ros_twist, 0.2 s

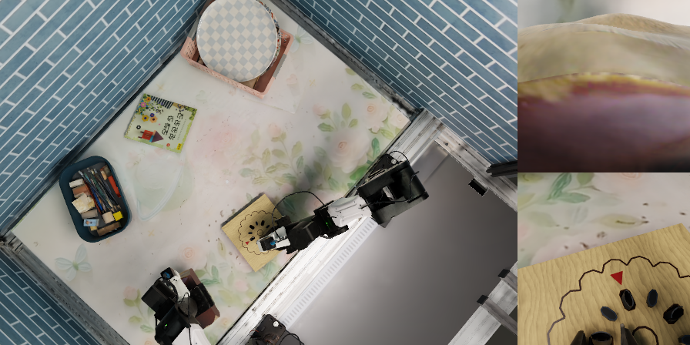R 171 36 39, 45 68 -58, 84 -55 1, 24. L 238 292 99, -2 0 -100, -34 -94 0, 74. Camera 239 -26 1283, 6 -7 -100, -80 -60 0

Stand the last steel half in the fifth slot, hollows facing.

right_twist: {linear: {x: -0.017, y: -0.027, z: 0.029}, angular: {x: 0.07, y: -0.04, z: 0.02}}
right_gripper: {position: 0.023}
left_twist: {linear: {x: 0.000, y: 0.000, z: 0.000}, angular: {x: 0.00, y: 0.00, z: 0.00}}
left_gripper: {position: 0.034}
